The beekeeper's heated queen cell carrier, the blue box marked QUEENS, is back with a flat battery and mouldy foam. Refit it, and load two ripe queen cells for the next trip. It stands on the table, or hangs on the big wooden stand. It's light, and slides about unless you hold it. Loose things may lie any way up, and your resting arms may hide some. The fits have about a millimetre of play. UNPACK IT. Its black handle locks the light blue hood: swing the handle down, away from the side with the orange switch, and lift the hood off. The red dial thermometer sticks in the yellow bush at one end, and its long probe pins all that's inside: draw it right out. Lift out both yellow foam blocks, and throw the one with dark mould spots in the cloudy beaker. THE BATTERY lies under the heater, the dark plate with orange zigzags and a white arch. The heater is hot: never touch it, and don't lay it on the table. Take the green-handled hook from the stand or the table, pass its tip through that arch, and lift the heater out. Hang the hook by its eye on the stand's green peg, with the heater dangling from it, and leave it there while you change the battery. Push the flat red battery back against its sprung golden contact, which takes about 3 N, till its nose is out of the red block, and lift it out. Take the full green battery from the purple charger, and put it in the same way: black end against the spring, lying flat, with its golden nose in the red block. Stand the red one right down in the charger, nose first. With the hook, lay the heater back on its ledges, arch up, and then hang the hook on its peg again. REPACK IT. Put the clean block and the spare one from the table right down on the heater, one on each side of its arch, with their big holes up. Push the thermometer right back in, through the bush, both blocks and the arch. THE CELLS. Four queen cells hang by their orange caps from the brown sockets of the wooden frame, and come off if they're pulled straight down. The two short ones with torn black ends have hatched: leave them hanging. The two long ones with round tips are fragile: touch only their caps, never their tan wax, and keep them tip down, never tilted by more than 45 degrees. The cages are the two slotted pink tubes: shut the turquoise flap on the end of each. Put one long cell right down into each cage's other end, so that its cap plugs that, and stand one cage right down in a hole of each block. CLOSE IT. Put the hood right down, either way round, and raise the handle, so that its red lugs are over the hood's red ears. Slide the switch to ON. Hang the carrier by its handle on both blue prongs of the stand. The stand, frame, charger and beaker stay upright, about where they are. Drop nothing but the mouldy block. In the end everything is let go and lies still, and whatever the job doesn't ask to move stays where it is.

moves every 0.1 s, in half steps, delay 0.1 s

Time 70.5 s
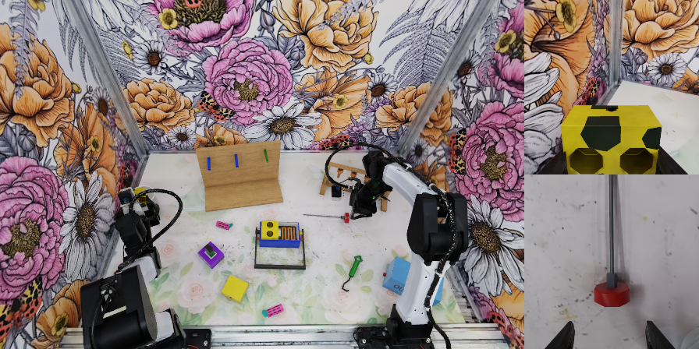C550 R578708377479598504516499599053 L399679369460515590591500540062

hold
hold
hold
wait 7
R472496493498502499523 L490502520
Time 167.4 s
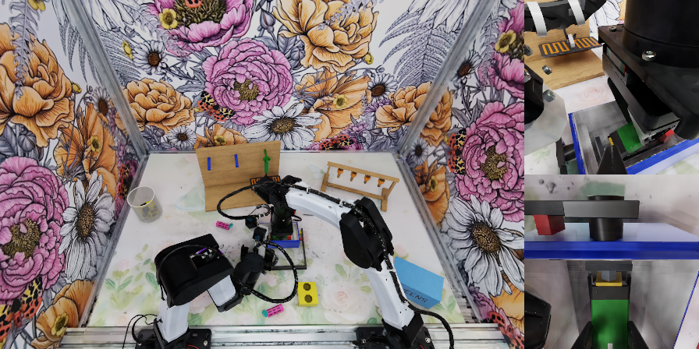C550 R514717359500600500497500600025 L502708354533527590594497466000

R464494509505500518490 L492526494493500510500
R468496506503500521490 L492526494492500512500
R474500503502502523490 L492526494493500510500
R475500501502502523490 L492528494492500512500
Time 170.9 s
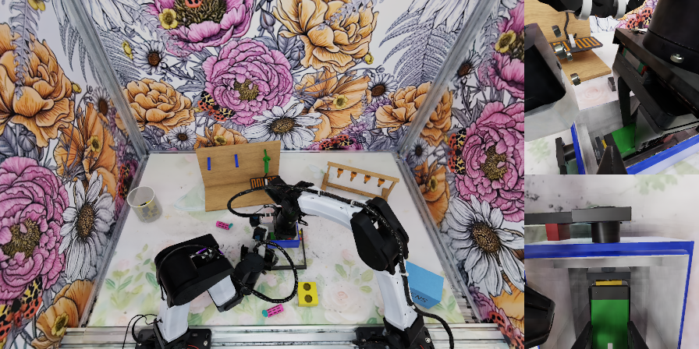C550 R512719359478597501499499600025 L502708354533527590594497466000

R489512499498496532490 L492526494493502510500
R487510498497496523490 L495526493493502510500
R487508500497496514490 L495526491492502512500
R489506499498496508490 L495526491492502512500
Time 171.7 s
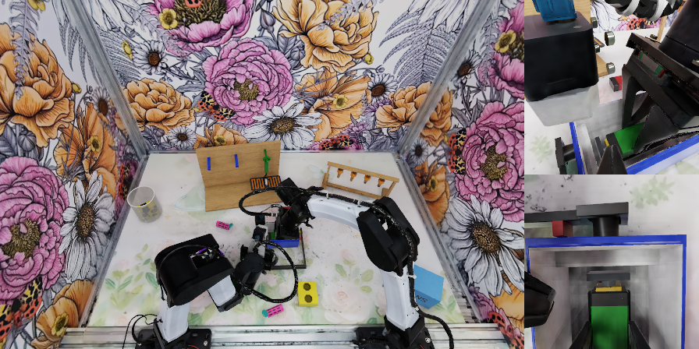C550 R510720359462593501498498600030 L502708354532527591594497467000

R504508496 L495526491490504511500
R518514495493502492500 L498528490490504511500
R529516494493504488500 L498526490490504511500
R540506491492504485500 L495526491491504509500
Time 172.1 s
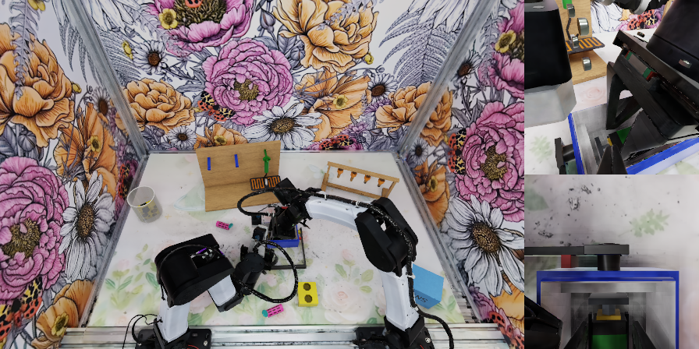C550 R506719359457590501496497600033 L502708354532527591594497467000

R551500483488502483500 L495528491490504511500
R553480484488502483500 L495526491493504510500
R552462481490502484500 L498526490493504510500
R538438490496502489500 L496526489491504509500
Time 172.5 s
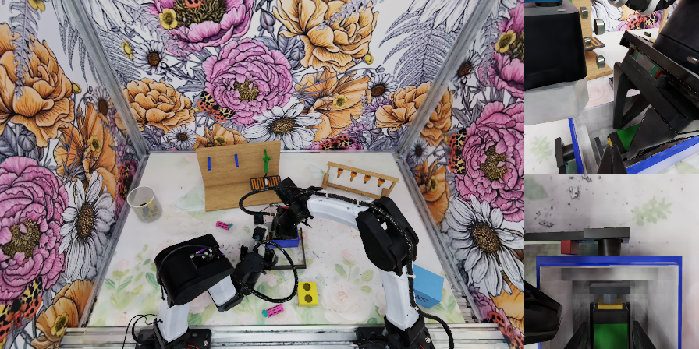C550 R509719359459591499497500600033 L502708354532527591594497467000

R523414498503502495500 L495526491492504512500
R517422502 L495528491492504512500
R516438503507500499500 L495526491492504512500
R518462500 L495526491492504512500
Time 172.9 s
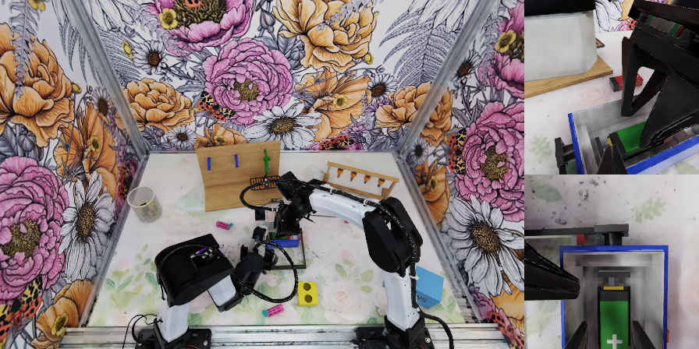C550 R510712359461592497497501600033 L502708354532527591594497467000

R521474499 L495526491492504512500
R518474500 L495526491492504512500
R517474502 L495528491492504512500
R514476503 L495526491492504512500
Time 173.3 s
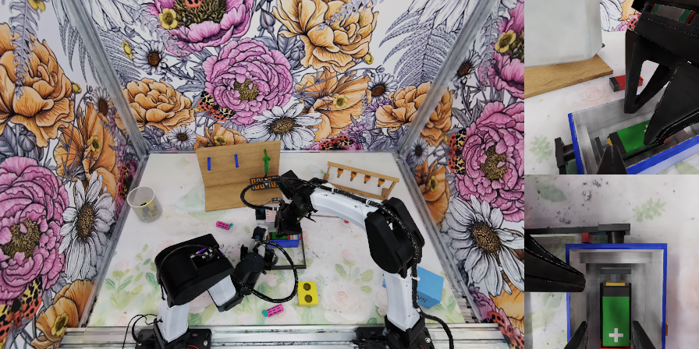C550 R511711358461592497497502600033 L502708354532527591594497467000

R510480503 L495526491492504512500
R505490503 L495526491492504512500
L495526491492504512500
L495528491492504512500
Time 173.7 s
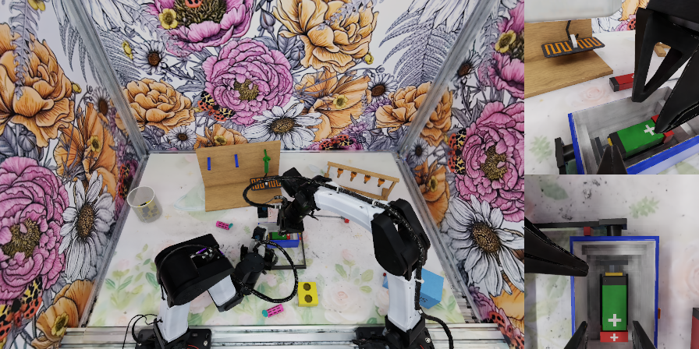C550 R513708358462593499497500600033 L502708354532527591594497467000

L495526491492504512500
L495526491492504512500
L495526491492504512500
L495526491492504512500
L495526491492504512500
L495528491492504512500
L495526491492504512500
R524492510495498491510 L489520490488502516500
R550480520491496482510 L481514488483502521500
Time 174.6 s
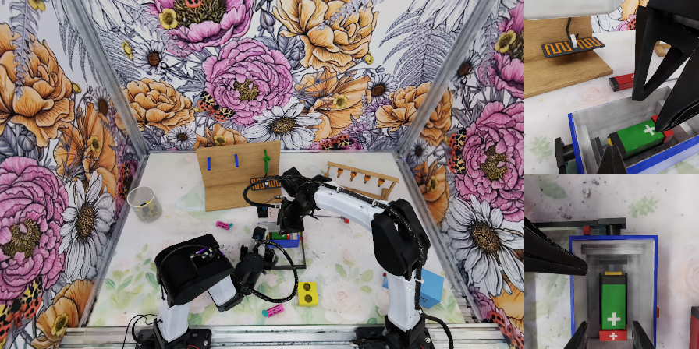C550 R513707359462593499497500600035 L502708354532527591594497467000

R549486518491496482507 L481516488486502520500
R549504527489496481500 L487498491492502512500
R545520531488496479500 L491480496498500504500
R540518551492498480500 L494460499503500499500
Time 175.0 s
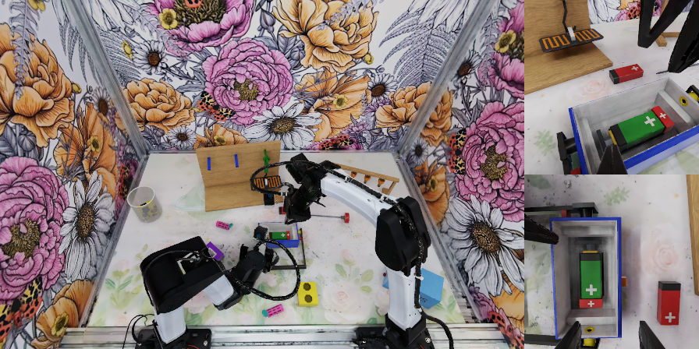C550 R519700366465594501497498600043 L501708353532534589594501466000

R533516541495498484500 L495458502
R534524544495500487500 L499460506507500495500
R532534540495500488500 L502460510510498489500
R524542545495500488500 L504458511511498487500
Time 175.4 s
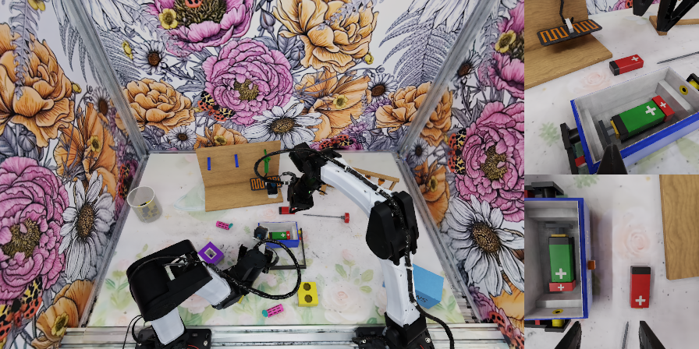C550 R523699377469595503498496600043 L500709351532539587593504464000

R523544543494502490500 L503456513512498488500
R520538532495502491500 L503456513512498488500
R514542516493500492500 L505456513513498487500
R513546504493498492500 L507454512513498487500
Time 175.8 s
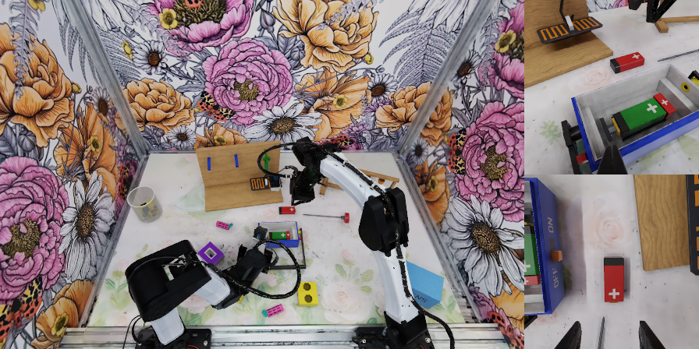C550 R525701385471596506500494600043 L500709351531539586593504464000

R509548500490498493500 L508460511512498488500
R509550500490500493500 L507468508510498489500
R509550500490500493500 L506476505508498493500
R508548502492500494500 L503486504504498496500
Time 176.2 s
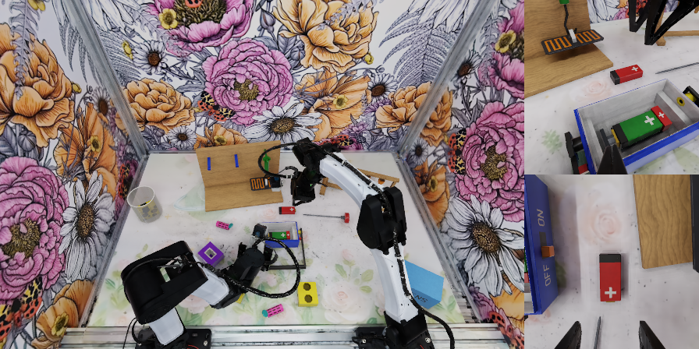C550 R527704386473596504499495600043 L500705352533535588594501465000

R507544504494500495500 L501492503
R505540503493500496500 L502496501
R504536500493500496500
R503532499493500496500
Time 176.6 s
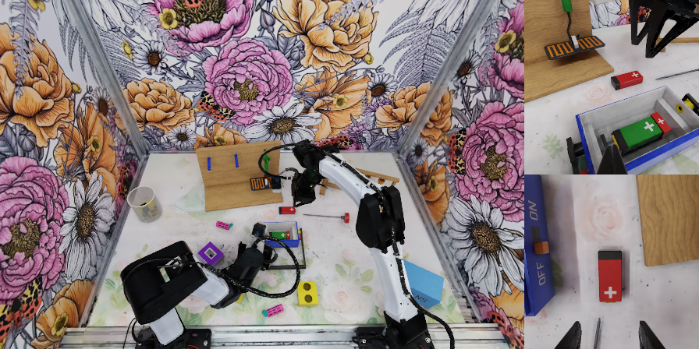C550 R528706387474596503500497600043 L500704353532533589594500466000

R502530496495500497500
R500528496495498497500
R501528494495498497500
R501528494493500496500
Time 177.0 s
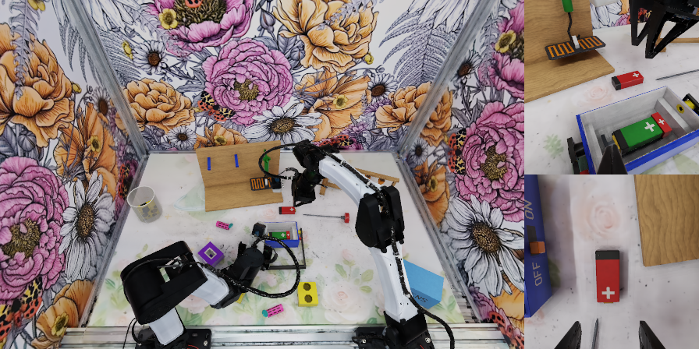C550 R528707387474596503500497600043 L500704353532533589594500466000

R501522494495500497500
R501514494
R502504496
hold
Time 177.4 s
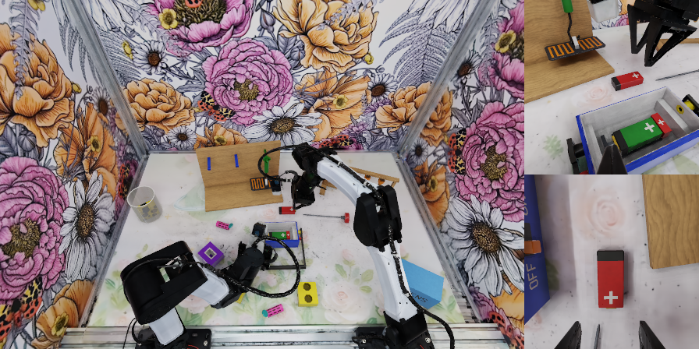C550 R528711387475597501499499600043 L500704353532533589594500466000

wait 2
R500496500
R498496499
R498494499
R500496500
R500496500
R500496500
R499494502
R499494502
R492512507504500502500 L503494495499516497540
R483530512505498503500 L505488489497532496540
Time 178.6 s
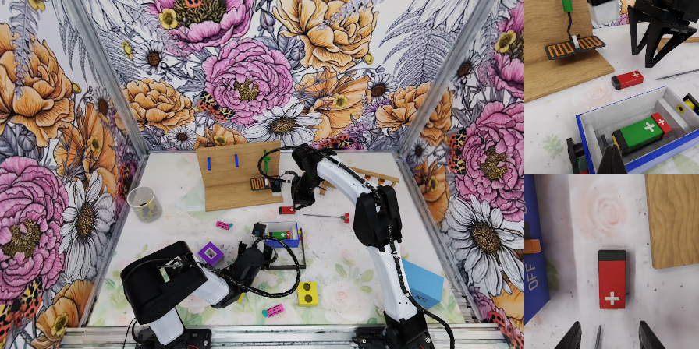C550 R528711386475597500499499600043 L500704353532533589594500466007

R485546508 L496482485495548493530
R487554505 L491482478494556495505
R489554499498498499500 L490486471494564495500
R490546497 L498490463491568496500
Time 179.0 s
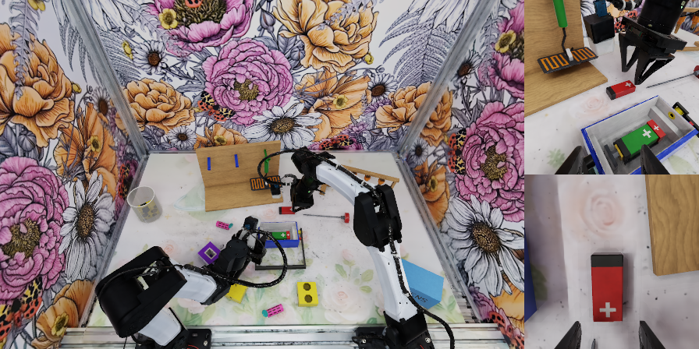C550 R528716387475597502499498600043 L497697354547530583588494453044

R489534499 L500494460491572496500
R493532496 L502496454489574495500
R493526496 L502496452489576495500
R496524496 L504488451490576493500
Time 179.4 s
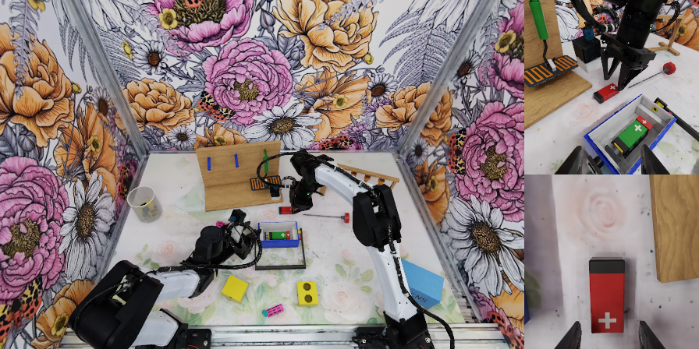C550 R527718387474597503499497600043 L492693354567529568573489433044

R496524494495500497492 L505470458495574488500
R496526494495500497492 L502462463498572486500
R499502484490500497484 L518474469497562487500
R502472479488500496484 L533494474495552491500
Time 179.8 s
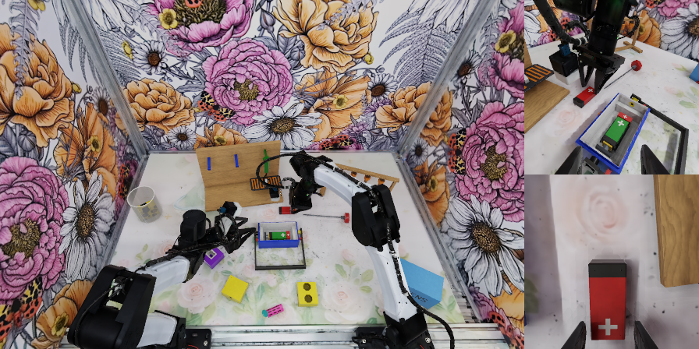C550 R527720387475597501498498600034 L489687354584526548552486416044

R497436470487498503484 L534512472493538496500
R490412462488496507484 L523514476495524497500
R489428463489496508492 L513508478496516498500
R480414459493494514492 L508508484496512498500
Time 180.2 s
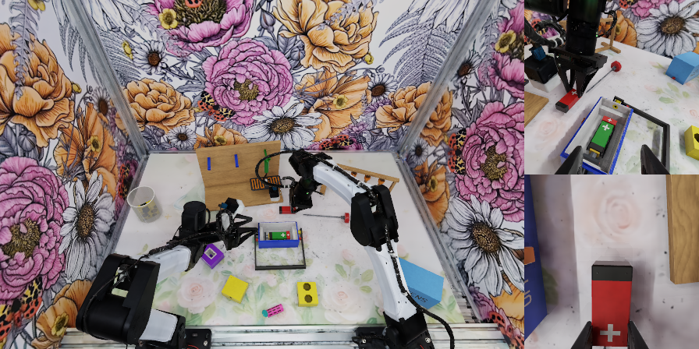C550 R527717384476597496498504600026 L492687352590525535539483410044

R472396462496490522492 L507508486496510498500
R463372462499488529490 L508506488498510499500
R467376472503490526490 L506506492498508499500
R464378460501484534490 L505506494
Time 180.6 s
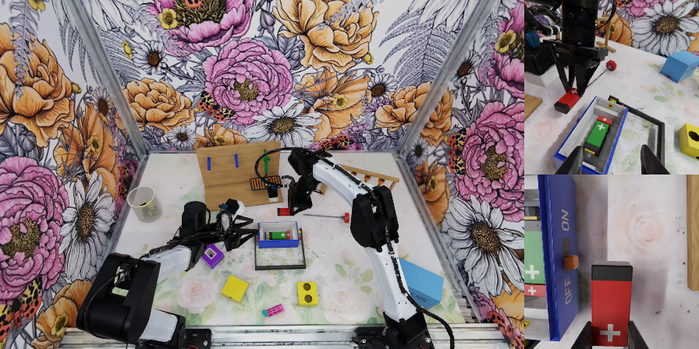C550 R524710379472595490495509599026 L493687351592525532536482409044

R462384446495480542490 L502502496
R468404451496482536490
R469418449491480540490
R470432447490480544490
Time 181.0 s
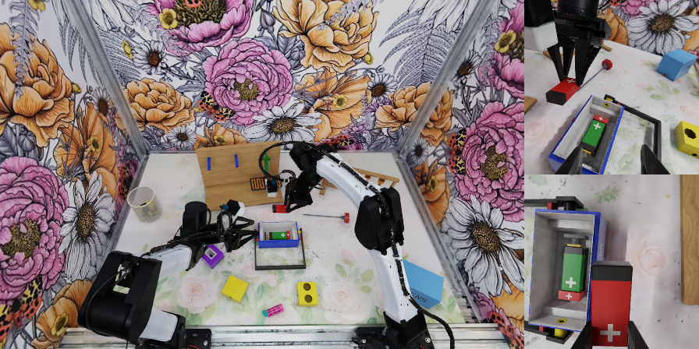C550 R519700375460591486487510599026 L494688350592525529534482408044

R466446434486478547490
R464450433487478545490
R464446447495482542490
R468446457498486535490
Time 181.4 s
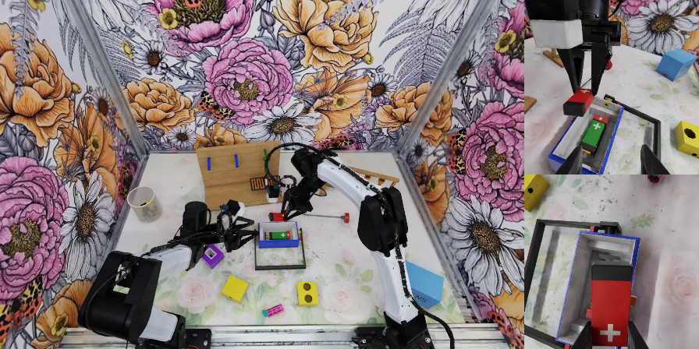C550 R516700366450582473477518596026 L494688350592525529534482408044

R473448460501488530490
R477450464502490523490
R482452469501492521490
R486454475502494519490
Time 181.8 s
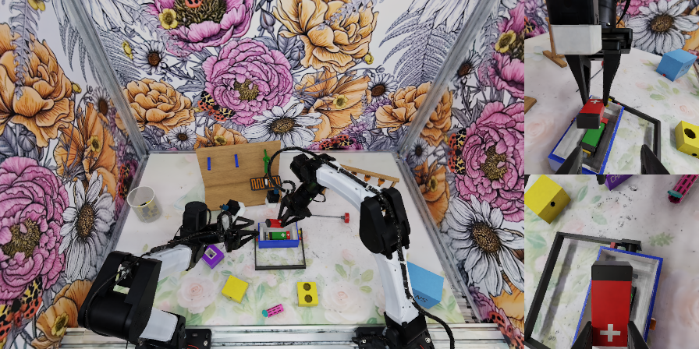C550 R513701360445577467472520594026 L494688350592525529534482408044

R487454476502496519490
R489456477501496516490
R487454476501496516490
R487454480503496517490
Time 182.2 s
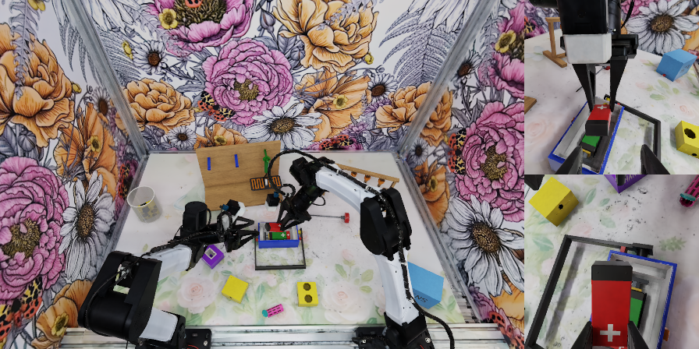C550 R513701357444575465470521593026 L494688350592525529534482408044

R490452484504496515490
R490450488504498515490
R490448493506498514490
R490448493505498513490
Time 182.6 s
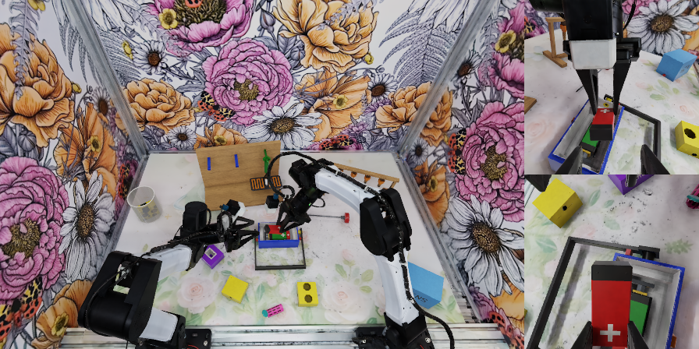C550 R512702356444575464469522593026 L494688350592525529534482408044

R493450492505498513490
R493456492503498513490
R496470494501498507490
R498490495
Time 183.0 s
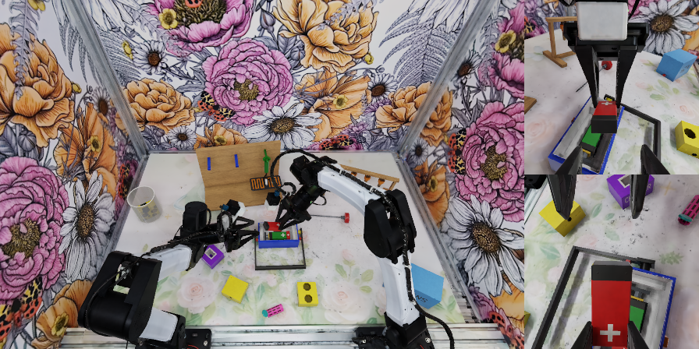C550 R511696356440572466467517593026 L494688350592525529534482408044

hold
hold
R501504503
R500504504
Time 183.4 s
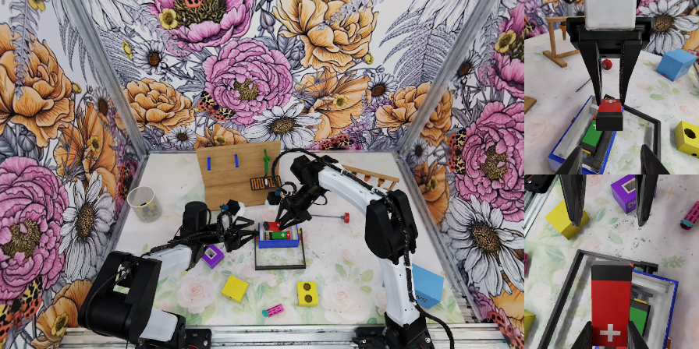C550 R511695355440572465467518593026 L494688350592525529534482408044

R498504504
R499504502
R501506503
R502508501
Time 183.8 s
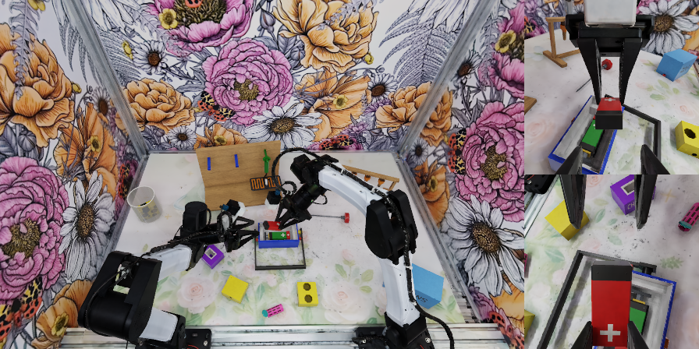C550 R511694355440572465467517593026 L493688350592525529534482408044

R502508501
R502508501
R502508501 L517502511503498499500
R502508501 L529504519505496498500
R502506501 L531504522505496498500
R500508500 L530504521505496498500
R500506500 L524500519504496497500
